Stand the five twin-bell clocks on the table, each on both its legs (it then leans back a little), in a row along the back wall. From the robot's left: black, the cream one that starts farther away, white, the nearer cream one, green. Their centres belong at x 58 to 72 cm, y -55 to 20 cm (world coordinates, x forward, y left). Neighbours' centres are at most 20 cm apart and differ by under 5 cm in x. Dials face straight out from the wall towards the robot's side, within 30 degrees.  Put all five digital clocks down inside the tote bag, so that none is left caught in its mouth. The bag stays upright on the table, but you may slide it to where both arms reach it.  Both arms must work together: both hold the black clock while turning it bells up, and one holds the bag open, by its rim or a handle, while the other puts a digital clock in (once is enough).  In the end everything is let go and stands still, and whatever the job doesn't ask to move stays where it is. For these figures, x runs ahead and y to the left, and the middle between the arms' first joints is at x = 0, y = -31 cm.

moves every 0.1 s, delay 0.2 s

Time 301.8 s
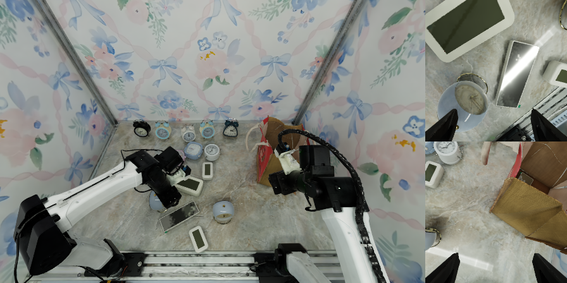C551 R560640326493584554594487531081 L457668318510599501567494426081

R478507502495484497500 L477467511505494488500
R475508503495482497500 L474467514506492488500
R473509503494481497500 L470467516509490487500
R472509503495480497500 L469470516510491486500
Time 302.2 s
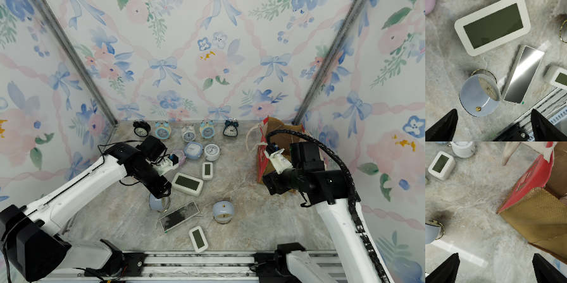C551 R554642327489586550589486544081 L449661323518598505574490434081

R473507503496482497500 L473475514510492487500
R472509502496481497500 L471479513512492488500
R471508502496481497500 L470483512513492488500
R473507503497482498500 L472484511513493490500
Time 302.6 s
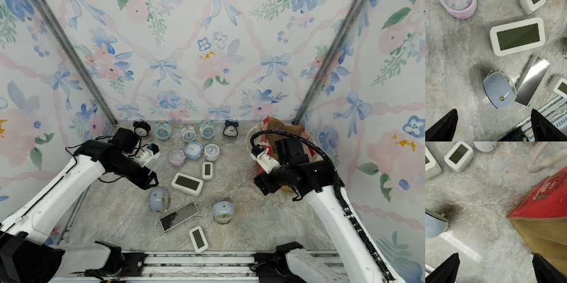C551 R546646328484589542579485560081 L438656329526595515583486446081

R471508502497482498500 L470482512516493491500
R470509500497481498500 L469482512518493492500
R471508500497482498500 L471482510517494492500
R470510499497481498500 L468480509518493494500
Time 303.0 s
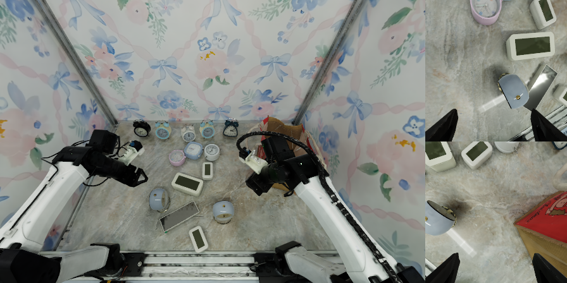C551 R539649329481592535566485573081 L427654332530591527588484456081

R469510498497480497500 L468479508520494495500
R471509496497482498500 L470480506519494496500
R470510495497481498500 L469477503520494498500
R470512494497481498500 L468474502521494500500
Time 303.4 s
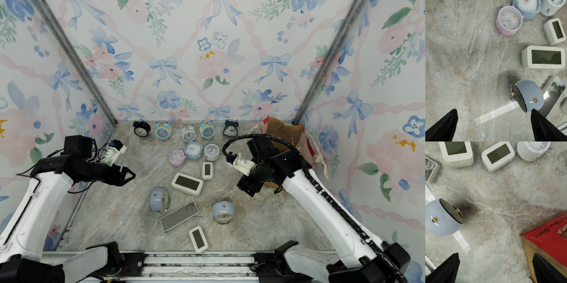C551 R530652329479593529551485584081 L414653333530586542593483467081

R471511493497482498500 L470474501520494501500
R470512492496481498500 L470471498520494502500
R469512490496481497500 L469469496521494504500
R470512490496482498500 L471470494519494504500
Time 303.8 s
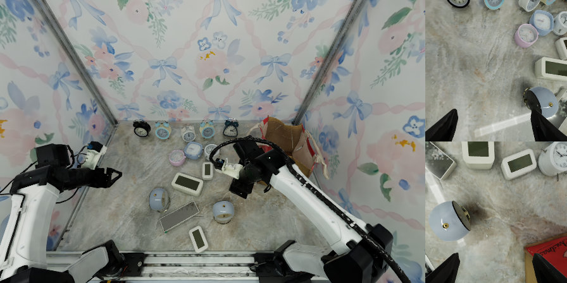C551 R521656328478595523536486592081 L403649332524579556597486478081

R466514489495480497500 L472470492519494506500
R463515489495478497500 L473469490519495507500
R469511491496482498500 L480474493516497507500
R468513489496482497500 L488477495514500507500
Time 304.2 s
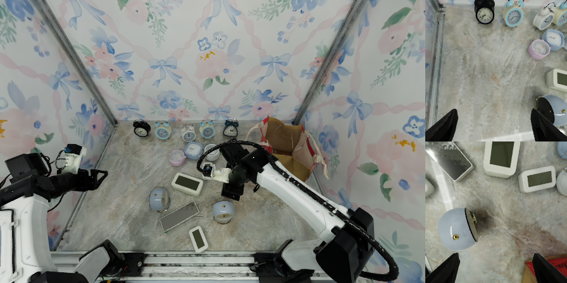C551 R512660326478596516518488598081 L392644329514571569599491490081

R466513488495481497500 L494480498512502507500
R466512489495482497500 L496482498510502506500
R466516487495482496500 L497483499509502505500
R466518484494481496500 L500485501507503505500
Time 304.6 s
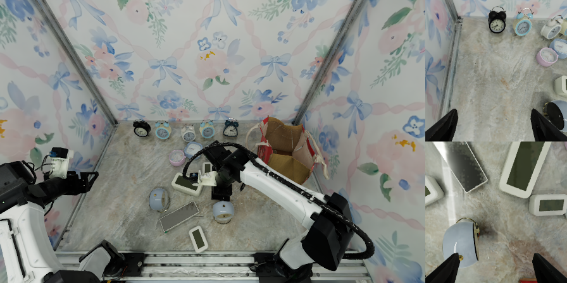C551 R501664324478597510499489599081 L386641327508566575600494495081

R468516483495482496500 L501486502507503505500
R468519480494482496500 L501486502506503505500
R469521478494481495500 L501486501506503505500
R470520478494482495500 L502487501506503504500
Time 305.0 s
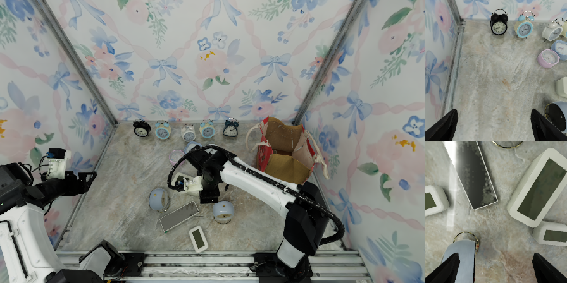C551 R489668322480598505482491598081 L385640327507565576600495495081

R471525476494482495500 L501488501506502504500
R475526476494484495500 L500490501504502503500
R479526477494485495500 L500495501502501502500
R485519482494489496500 L499498501
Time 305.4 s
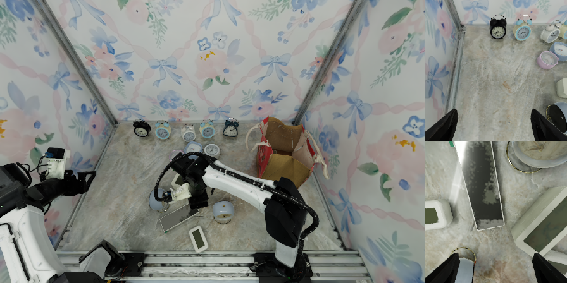C551 R479674317483599500465494594081 L386638327506562579600498493081

R490518485495491497500 L499498501
R494517487495493498500
R495519487495494497500
R496520486495494497500
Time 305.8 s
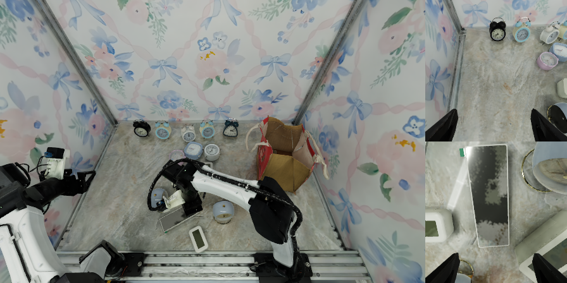C551 R473679314486599497456496590081 L386637327506561579600499492081

R497520486495495496500
R499517487495495497500
R501518488495496496500
R503519489495497496500
